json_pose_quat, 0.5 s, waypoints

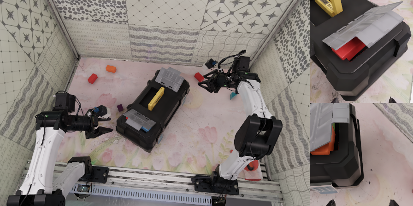R 440 -218 232, 42 68 -60, 86 -52 2, 55. L 164 195 235, 28 -75 -60, -94 -35 1, 49. Camera -121 -6 934, 51 2 -86, 8 -100 2
{"right": {"position": [0.440, -0.218, 0.232], "rotation": [0.213, -0.778, -0.442, -0.393], "gripper": 0.055}, "left": {"position": [0.164, 0.195, 0.235], "rotation": [0.258, 0.735, -0.509, 0.366], "gripper": 0.049}}

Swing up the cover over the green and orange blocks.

{"right": {"position": [0.434, -0.208, 0.233], "rotation": [0.240, -0.770, -0.447, -0.386], "gripper": 0.054}, "left": {"position": [0.158, 0.193, 0.240], "rotation": [0.269, 0.730, -0.508, 0.371], "gripper": 0.050}}
